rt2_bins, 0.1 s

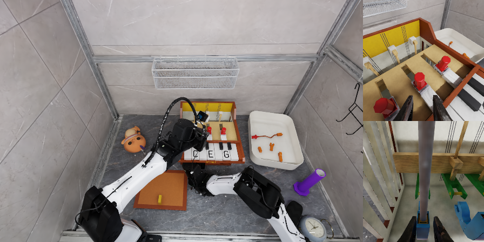R 413 83 81, 98 2 -20, 3 -100 2, 24. L 375 47 287, 71 -56 -43, -62 -79 1, 27. Camera -102 92 877, 67 7 -73, 8 -100 -2

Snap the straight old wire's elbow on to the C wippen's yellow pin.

0 128 128 128 128 128 128 191 121 130 128 131 135 140 182
